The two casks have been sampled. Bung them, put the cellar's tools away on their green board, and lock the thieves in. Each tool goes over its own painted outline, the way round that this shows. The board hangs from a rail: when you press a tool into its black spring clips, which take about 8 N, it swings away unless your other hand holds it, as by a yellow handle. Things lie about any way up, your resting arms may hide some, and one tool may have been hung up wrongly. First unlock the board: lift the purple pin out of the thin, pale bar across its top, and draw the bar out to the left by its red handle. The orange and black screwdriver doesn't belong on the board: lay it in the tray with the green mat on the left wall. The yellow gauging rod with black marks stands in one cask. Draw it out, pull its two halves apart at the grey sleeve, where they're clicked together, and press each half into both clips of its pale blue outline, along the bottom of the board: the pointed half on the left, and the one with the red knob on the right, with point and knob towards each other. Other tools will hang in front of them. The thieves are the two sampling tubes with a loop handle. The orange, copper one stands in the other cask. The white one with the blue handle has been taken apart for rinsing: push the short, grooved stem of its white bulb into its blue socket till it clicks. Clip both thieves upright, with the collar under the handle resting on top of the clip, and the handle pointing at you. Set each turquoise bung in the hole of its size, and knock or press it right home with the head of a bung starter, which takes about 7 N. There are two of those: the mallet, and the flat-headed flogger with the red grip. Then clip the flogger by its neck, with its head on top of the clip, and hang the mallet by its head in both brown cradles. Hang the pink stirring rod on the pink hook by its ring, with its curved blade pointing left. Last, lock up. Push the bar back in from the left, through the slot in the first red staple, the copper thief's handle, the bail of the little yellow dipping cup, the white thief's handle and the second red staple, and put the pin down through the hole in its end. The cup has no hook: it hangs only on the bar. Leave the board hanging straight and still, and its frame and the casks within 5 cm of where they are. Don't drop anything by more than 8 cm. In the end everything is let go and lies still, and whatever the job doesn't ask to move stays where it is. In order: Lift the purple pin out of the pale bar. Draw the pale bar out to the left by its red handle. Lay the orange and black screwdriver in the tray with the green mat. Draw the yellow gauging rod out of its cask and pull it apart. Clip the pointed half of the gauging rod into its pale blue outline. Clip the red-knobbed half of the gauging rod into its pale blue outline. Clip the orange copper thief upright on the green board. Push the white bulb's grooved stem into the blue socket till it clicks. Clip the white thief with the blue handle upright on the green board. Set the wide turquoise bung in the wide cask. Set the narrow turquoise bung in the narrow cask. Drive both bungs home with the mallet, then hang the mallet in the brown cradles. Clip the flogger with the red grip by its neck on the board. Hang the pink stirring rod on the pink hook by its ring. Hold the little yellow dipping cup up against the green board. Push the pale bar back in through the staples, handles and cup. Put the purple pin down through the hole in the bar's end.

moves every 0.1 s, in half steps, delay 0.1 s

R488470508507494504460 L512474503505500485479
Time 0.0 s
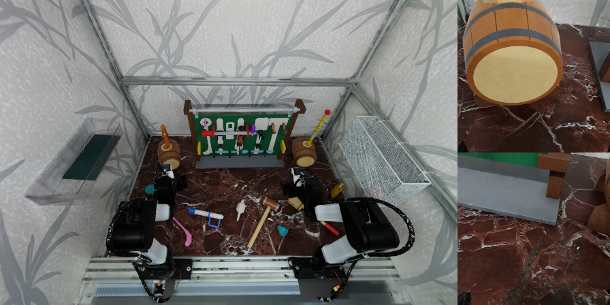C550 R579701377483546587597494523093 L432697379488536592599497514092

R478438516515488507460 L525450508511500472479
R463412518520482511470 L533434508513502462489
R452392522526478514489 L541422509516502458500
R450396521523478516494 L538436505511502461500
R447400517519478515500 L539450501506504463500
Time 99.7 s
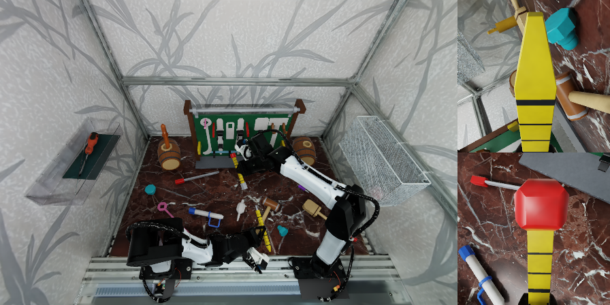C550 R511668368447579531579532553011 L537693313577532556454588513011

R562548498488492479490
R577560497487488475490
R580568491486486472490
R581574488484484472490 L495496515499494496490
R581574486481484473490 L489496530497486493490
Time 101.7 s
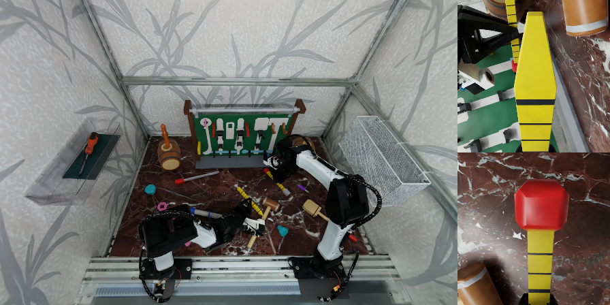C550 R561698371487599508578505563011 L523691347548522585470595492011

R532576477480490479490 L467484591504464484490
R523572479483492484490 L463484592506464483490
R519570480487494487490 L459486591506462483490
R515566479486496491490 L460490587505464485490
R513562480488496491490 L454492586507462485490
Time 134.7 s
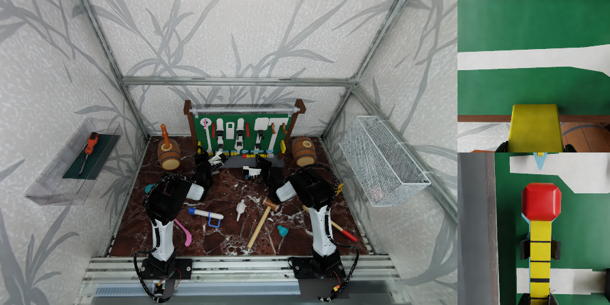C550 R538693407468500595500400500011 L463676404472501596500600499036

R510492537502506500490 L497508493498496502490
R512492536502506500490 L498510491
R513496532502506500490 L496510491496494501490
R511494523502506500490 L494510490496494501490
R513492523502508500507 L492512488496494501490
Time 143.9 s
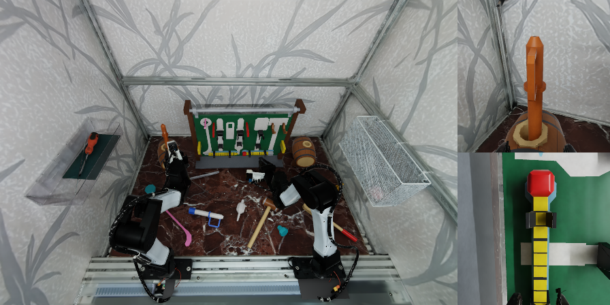C550 R543693401469501595501400501025 L434661392457497590590508543035

L489496520
L479494538500502500500
L471498555
L478520559491506502500
L490538551485510501500
L498540545485510501494
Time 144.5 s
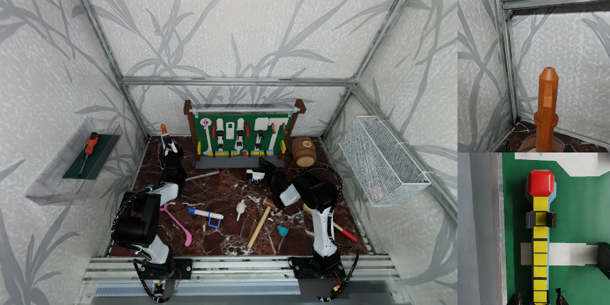C550 R543693401469501595501400501025 L428655398454493589589505546035

L499536539487508501494
L500536537489506502500
L499538533490506500500
L501536525490506500500
L499534522490506500500
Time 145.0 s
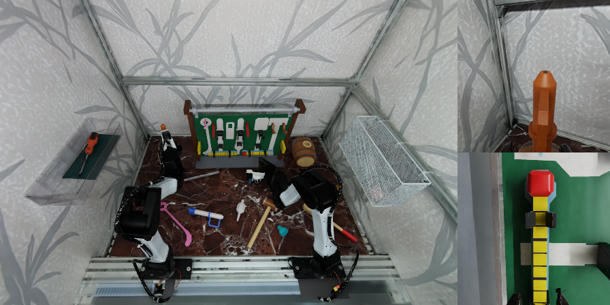C550 R543693401469501595501400501025 L426655404456494590589506544030

L501532525492504500500
L500534527492504500500
L498536528490504500500
L499534520490504500493
L500532516492504500493
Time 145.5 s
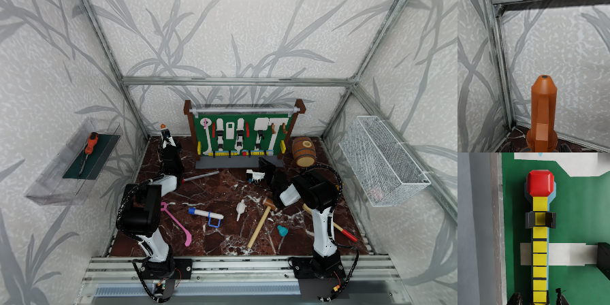C550 R543693401469501595501400501025 L424655407456495590590506544026

L505534513492504500500
L506536512492504500500
L506534512492504500500
L506532512492504500500
L504528509492504500477
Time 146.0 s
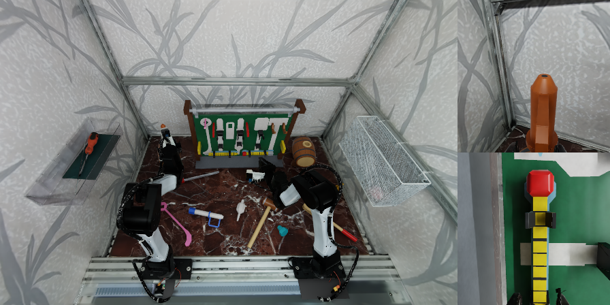C550 R543693401469501595501400501025 L425657407457496590590507543023

L503516505496502501477
L502506502498500500493
L500506500498500500494
L500506500498500500494
L500504500498500500494
L500504500
L500504500
L500506500
L500504500
L500504500
L500504500
L500504500
L500504500
L500504500
L500504500
L500504500
L500504500
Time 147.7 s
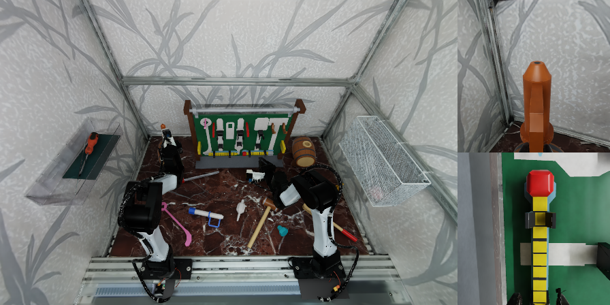C550 R542693401469500595501400501025 L425659408458498591590508542007

L500504500
L500504500
L500504500
L500504500
L500504500
L500504500
L500504500
L500504500
L500504500
L500504500
L500504500
L500504500
hold
R515492497500500500535 L501474494504500501494
R531484497500500498535 L502444490506500499494
R536482494500502498518 L503430488508500500494
R556482486 L503426486510500500494
R571488477493502494500 L503420486512500501494
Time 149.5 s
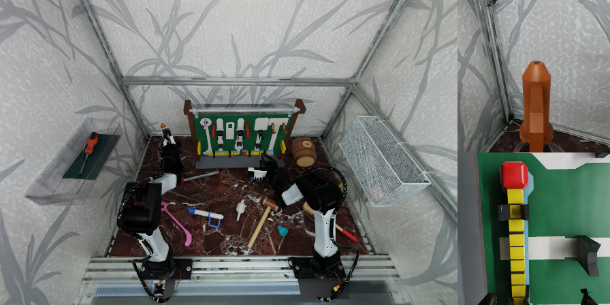C550 R546686401470496595503400497059 L425658408458500591590508542007

R576490474491500494500 L503418486514500503494
R577486470491500494500 L503414486516500504494
R573490467491498494500 L503410486518500504494
R572498465489496493500 L503408486518500504494
R568500470489494493500 L504400484520498502494
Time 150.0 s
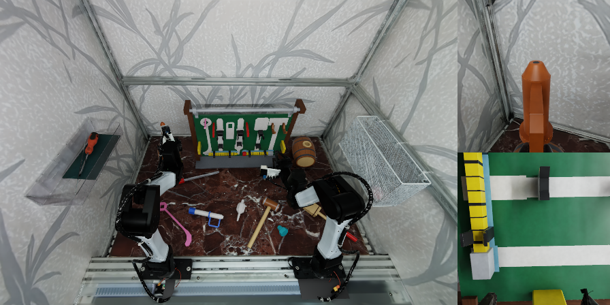C550 R562677397474495596502400496059 L425656409458503591591508541007

R565502476489494493500 L504392484520498502494
R545510494489492495500 L504384482522498503494
R526520510489492495500 L504378482524500503494
R501532533487492495500 L504376482526498502494
R488528555489494495500 L504372482528498502494
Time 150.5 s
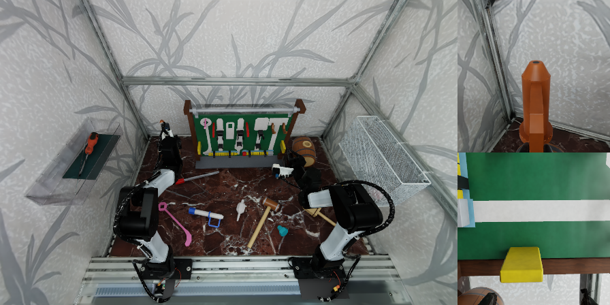C550 R571671397472495596501400495059 L425652409458506591591510541007

R483532564490496498500 L504368480528498502494
R482544560486498497500 L505362479530498503494
R489544541486498497500 L505360479530498503494
R491542523486498497500 L505360477530498503494
R492542508488498497500 L507362477530498503494
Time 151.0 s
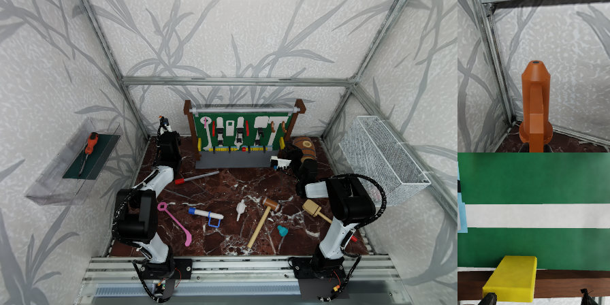C550 R571670406472494596501400495059 L425647409458507591591510541007

R492542506488498497500 L507364477530498503494
R493542505488498497500 L507366477528498502494
R493542505488498497500 L508364475528500502494
R493536505490498498500 L508362473530500503494
R497522503495498497500 L508362473530498503494
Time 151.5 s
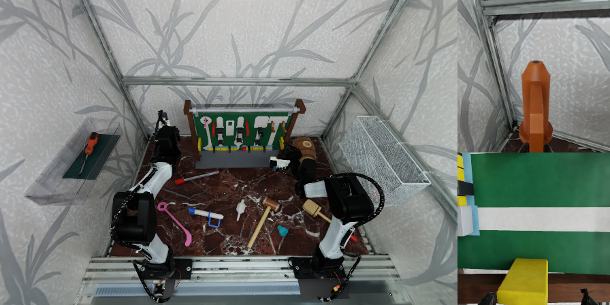C550 R570674407472498596501400498059 L426640410458507591591510541007

R502506502 L508360473530498503494
R502496500 L508358473530498503494
R502496498 L515358462529504500494
R504496499 L521358453529508498494
R502496498 L540390443523512497494
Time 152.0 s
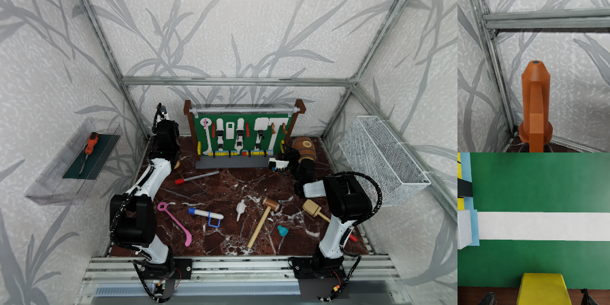C550 R569676407471500596500400500059 L426633409458507591591510541007

L557420439519514496494
L555436449519514498494
R500496498 L556458443517512498494
L555464437519510496494
L564464424522512495494
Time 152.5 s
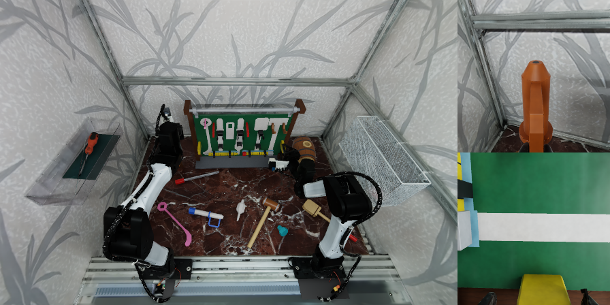C550 R569676407471500596500400500059 L436632402466510593594509533007

L543442438526506496494
L538430439530504495494
L543432438533502491494
L553444430533504491494
L564448435535506490494
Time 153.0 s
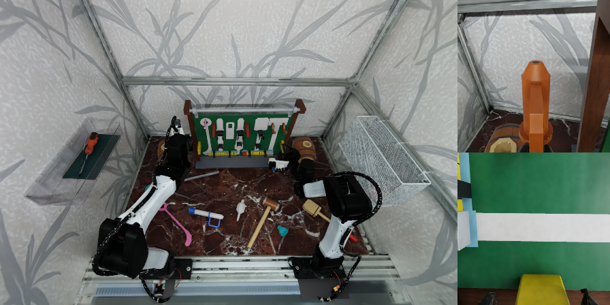C550 R569676407471500596500400500059 L448638393474513596596509525007

L558448441536504488494
L558450445536502488494
L534440459534498487494
L533442464532498487494
L537446465532498487494
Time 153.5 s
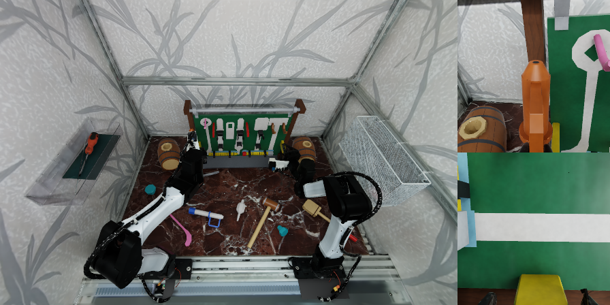C550 R569676407471499596500400499059 L463644385482513597598508517007

L552462463527500488494
L546464469525502487494
L547464474525502487494
L553468475526502485494
L566474470526502485494
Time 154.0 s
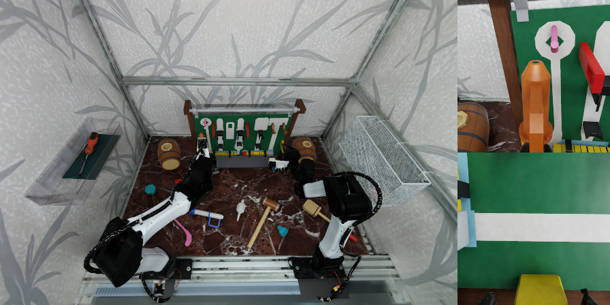C550 R569676407471500596500400499059 L475648380486510599599507513007

L572472471526506485494
L561466477526504485494
L543456483526502485494
L532452495526502485494
L524448503525502487494
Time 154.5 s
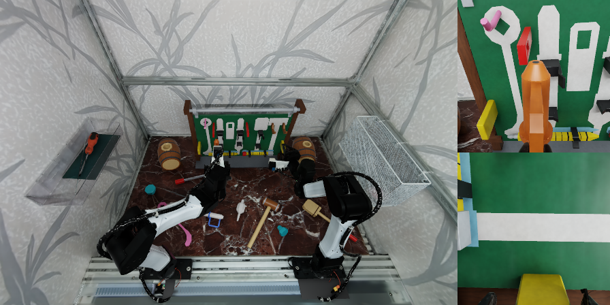C550 R569676407471500596500400500059 L488653377494508599600506506007

L517446506523502487494
L510440509523502487494
L506432512523502487494
L503428515523502487494
L502426517523502487494
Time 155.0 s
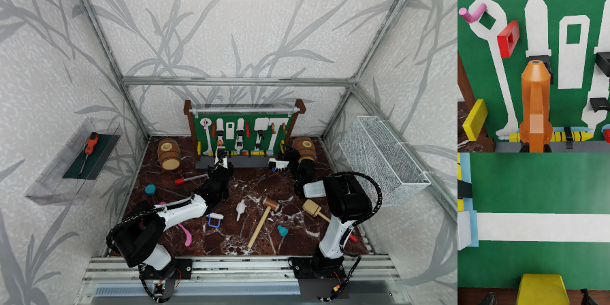C550 R569676407471500596500400500059 L491655379495507600600507505007

L498428518522500486494
L498428518522500486494
L501430515522500486494
L500432508522500486494
L499434504521500488494
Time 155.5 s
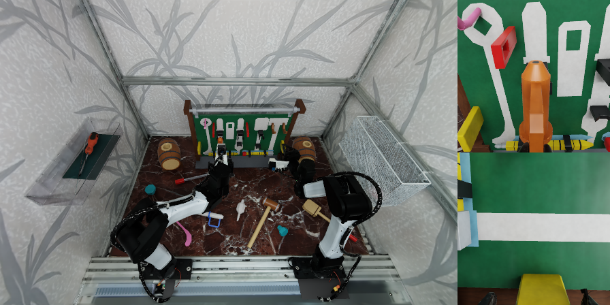C550 R569676407471500596500400500059 L492655383495506600600506504007

L498432502522500486494
L498430502522500486494
L496430501522500486494
L496434499521500488494
L497444497519500490494
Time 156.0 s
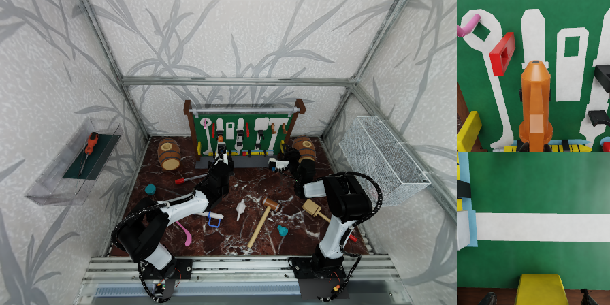C550 R569676407471500596500400500059 L492652383496503600600505504007

L497456495514500491494
L497466495510500492494
L497476495508500494494
L497484497
L498494498
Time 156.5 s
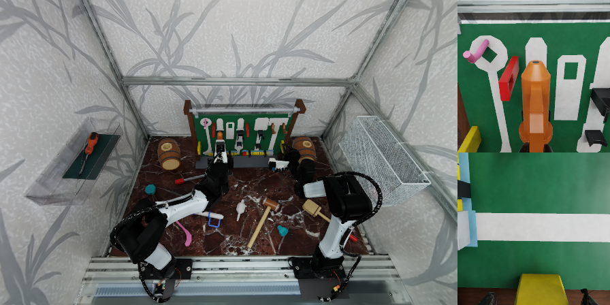C550 R569676407471500596500400500059 L492647383496497600600501504007

hold
L500506500
L500506500
L500506500
L500506500
L500506500
L500506500
L500506500
L500506500
L500506500
L500506500
L500506500
L500506500
L500504500
L500504500
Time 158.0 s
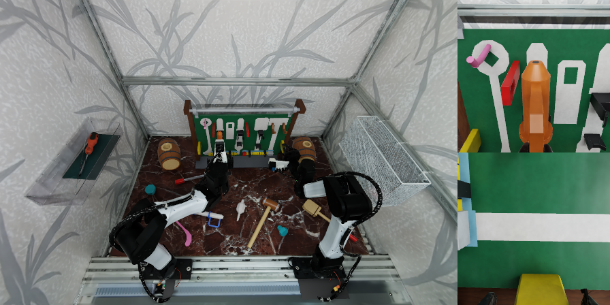C550 R569676407471500596500400500059 L491646383496497600600500504007

hold
hold
hold
R500500500500500500460 L500502510498500500494
R500500500500500500460 L500504518496502501494
R500500500500500500460 L500502518
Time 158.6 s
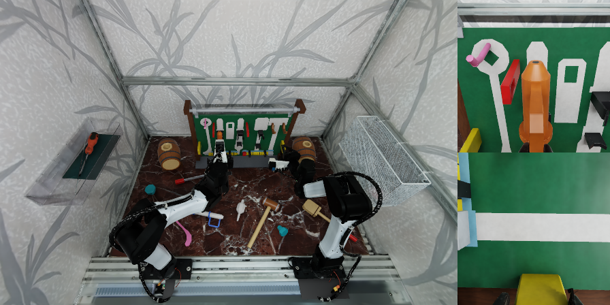C550 R569675407471499596500400499036 L491647384495498600600501505007

R500504500498500500465 L503500521
R500504500498500500465 L509500523
R500504500498500500465 L511502525498504498494
L511506523
L511510523
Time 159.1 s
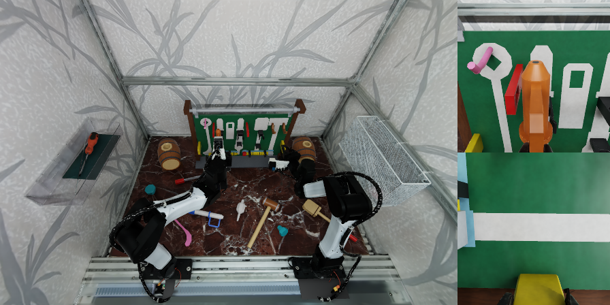C550 R569675407471499596500400499036 L490645386496498600600500504007

L511512525494504501494
L510512527494504501494
L510510521
L511514515
L512514511
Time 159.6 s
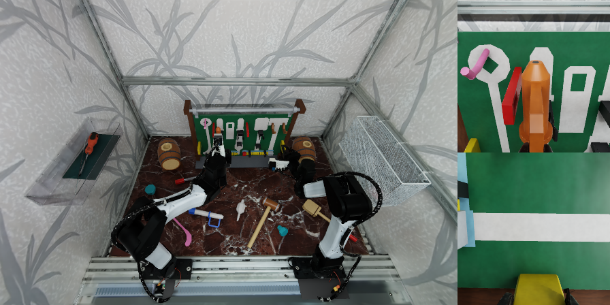C550 R569675407471499596500400499036 L490645388497500600600500503007

L510512510
L509510512
L509510512
L508508510
L503504505
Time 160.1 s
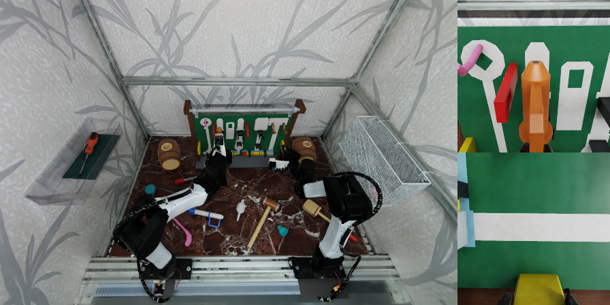C550 R569675407471499596500400499036 L491647390498501600600501502007

hold
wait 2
L501498506
R498504500 L500498510502498500494
R498504500 L498498516
R500504500 L498498520
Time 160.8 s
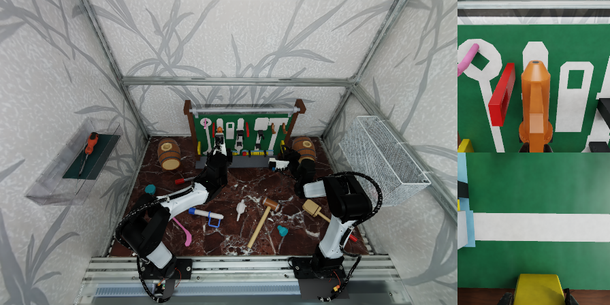C550 R569675407471499596500400499036 L491647391497501600600501503007

R500506500 L498498520
R498506498 L496498520
R497508497498498500490 L494498525
R497508497 L491498531
R497508497 L493498531
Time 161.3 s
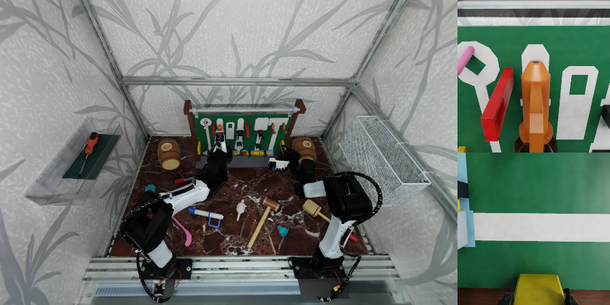C550 R569675407471499596500400499036 L491647396497501600600500503007

R497508495498498500490 L494500527
R497510495 L492500527502498500507
R495510495496496499490 L492500527
R495510495 L492518527497498503500
R495510495 L492536525492498506500
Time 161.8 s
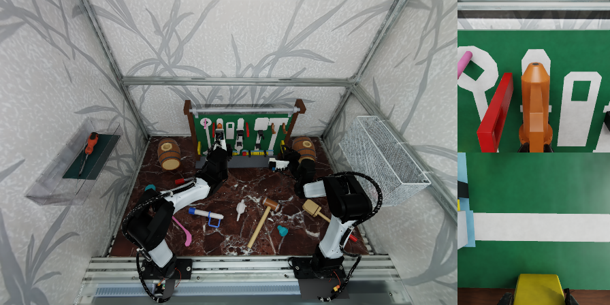C550 R569675407471499596500400499036 L491646396497500600600500503007

R495510495 L491550523490498508500
R495510495 L491556523488500509500
R497508497498498500490 L494556517488500509500
R498506498 L497556512488500509500
R500506498 L498550510490502508500
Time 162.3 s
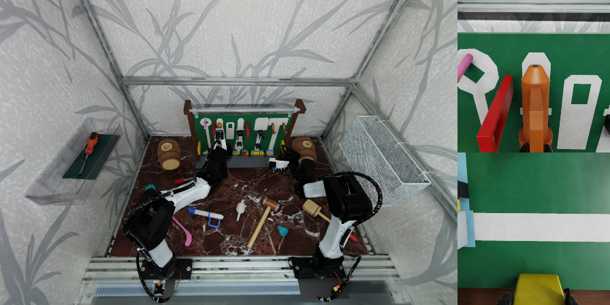C550 R569675407471499596500400499036 L491646396496500600600500504007

R500506500498500500490 L498544508492502508500
R498504500 L499538506492502506500
R500504500 L500534502495502505500
R502504500 L502532502495502505500
R500504500 L500532502495502505500
R498504500 L500532502495502505500
R498504500 L500532502495502505500
R498504500 L500532502495502505500
R498504500 L500532502495502505500
R498504500 L500532502495502505500
R500504500 L500532502495502505500
R498504500 L500532502495502505500
R498504500 L500532502495502505514
R498504500 L500532502495502505513
R500504500 L500530502495502505508
R500504500 L500524498
R498504500 L501514496
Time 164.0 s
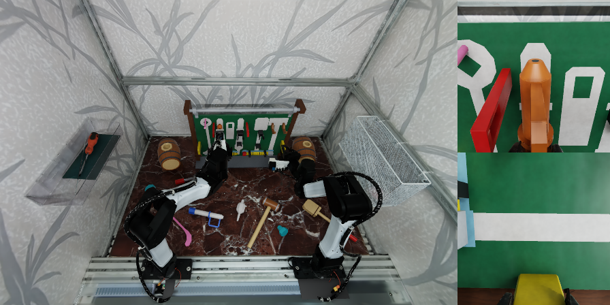C550 R569675407471499596500400499036 L491648397497502600600501503019

R498504500 L498506498
R498504500498500500523 L500494484502498500500
R498504500498500500523 L499484469502498498500
R507504479498500500521 L500480453
R513502460 L501466441505498495500
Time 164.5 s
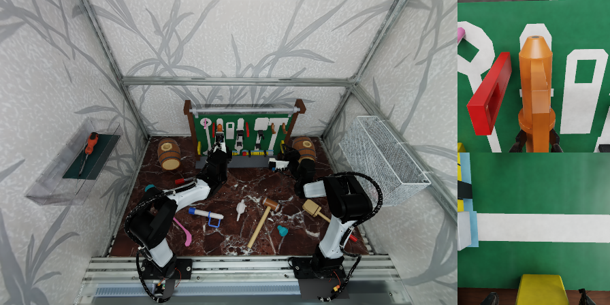C550 R569676406470501596500400500056 L491652396497504600600503502019

R520498439500500502493 L502452437508496494500
R526490432502500502493 L497452442508494494500
R514490438492500506495 L492436447508494494500
R496498446481498510500 L487422450506496493500
R484500462479498512500 L485418456505498495500
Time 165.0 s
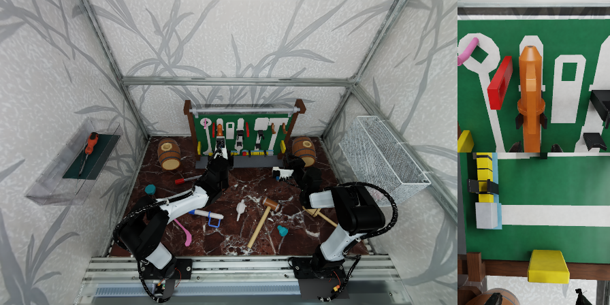C550 R571675392469505595501400506051 L492645386498500600600500502019

R466518459470498514500 L493422457500498498500
R447540455462496514500 L505428460493500503500
R439550451458496513500 L511432461490502506500
R443548452460502513500 L510446465488500508500
R445548455460506512500 L505460470488500508500
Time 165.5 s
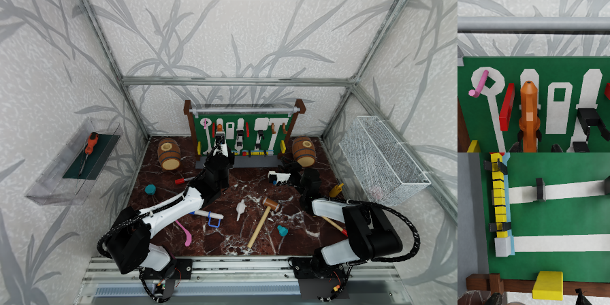C550 R561675384462515591506402519051 L493634380499500600600500501019

R442550456463506510500 L506474473488498509500
R467542472470508507500 L503482478490498506500
R469538474472510506500 L496480481493498503500
R462534471474510506500 L491478486
R442526464473508508500 L491476486
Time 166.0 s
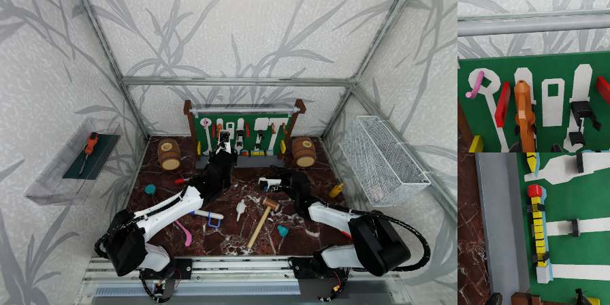C550 R549681374458531585510408538051 L496633378500506600600505499019

R458514478482508508500 L491472486
R463510483482512508500 L491468488
R455502482484512509500 L492470488503498495500
R438498476481508510500 L494478490
R452494485488508509500 L499494496
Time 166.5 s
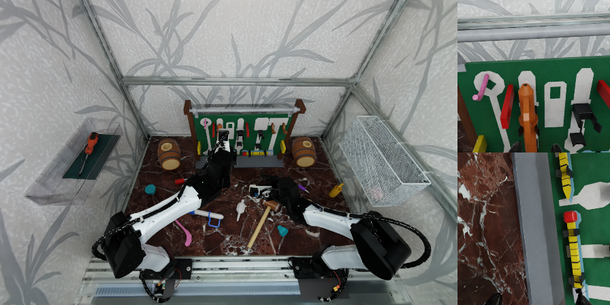C550 R535686364454543578511416553051 L494629376499506600600503500019

R458498486486510509500 L502504500
R451504481482510508500 L503506503
R433508470479508510500 L503504503
R451506483484508509500 L503504503
R455514484482510506500 L503504503
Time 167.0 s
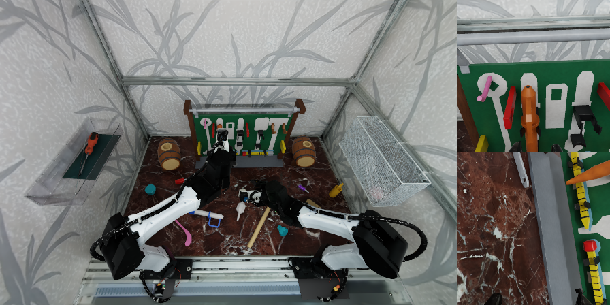C550 R523686356450548572514423562051 L494629376499506600600503501019

R450516478480510506500 L503504503
R433512470478508507500 L503504503
R447508480484508507500 L503504503
R451510481482510506500 L503504503
R448514476480510506500 L504504501
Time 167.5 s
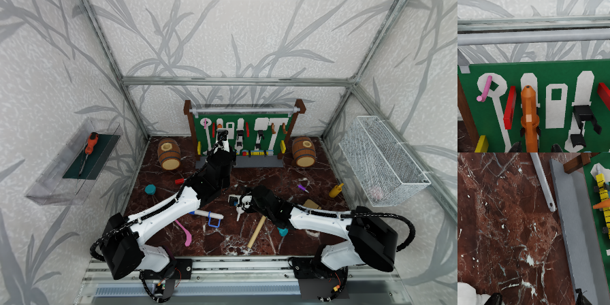C550 R514688350448554566516430570051 L494629376499506600600503501019

R430514464478506507500
R446512475484506507500
R450514478482508506500
R444516475480508506500
R426516463475506509500
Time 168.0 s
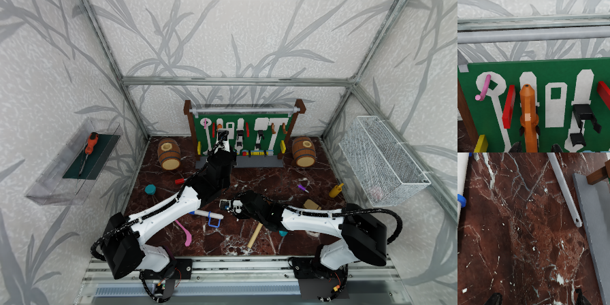C550 R504691342445560558518440578051 L494629376499506600600504501019

R443510473482506506500
R444516475478506507500
R439520472473504508500
R424524464471500510500
R441520470476500507500
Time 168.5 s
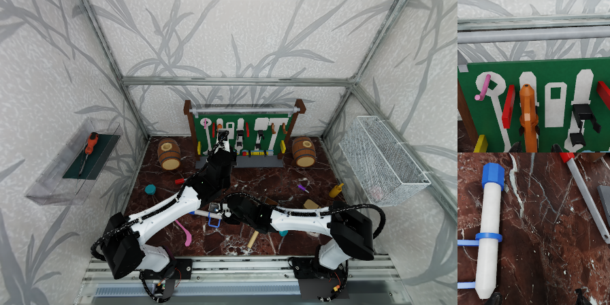C550 R491693334442565549520454586051 L494629376499506600600504501019

R447524480475500509500
R452524487473500508500
R447526490473498510500
R453524491475498509500
R462522497484500507500
